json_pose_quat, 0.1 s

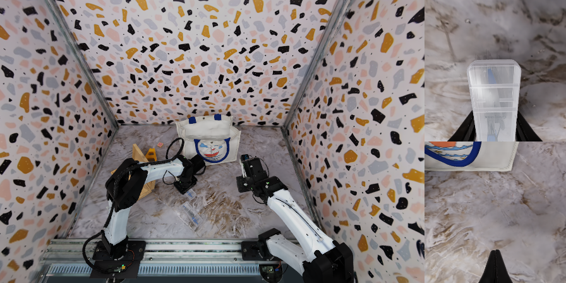R 251 -219 154, 56 11 -82, 20 -98 0, 0. L 277 56 14, 7 7 -99, 70 -72 0, 40. Camera -148 -63 884, 65 -1 -76, 0 -100 2
{"right": {"position": [0.251, -0.219, 0.154], "rotation": [0.029, -0.949, -0.099, -0.298], "gripper": 0.000}, "left": {"position": [0.277, 0.056, 0.014], "rotation": [0.021, -0.925, -0.375, -0.047], "gripper": 0.040}}

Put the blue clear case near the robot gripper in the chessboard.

{"left": {"gripper": 0.036}}
